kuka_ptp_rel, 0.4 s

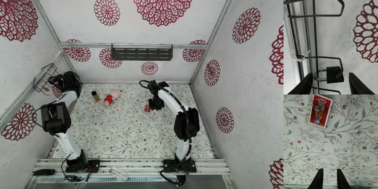R joints 23 108 99 -80 -1 23, 332 -159 160, 6 2 -100, 1 -100 -2, 23. L joints 11 113 84 25 -66 89, 468 554 301, 23 97 -2, -4 -1 -100, 61. Camera -135 -57 878, 65 -1 -76, 0 -100 1

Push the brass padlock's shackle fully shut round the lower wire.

R: GRIP(21.9)
L: PTP_REL {A1 -3.87, A2 -3.91, A3 -5.06, A4 0.78, A5 -3.81, A6 -0.37}
L: GRIP(62.0)
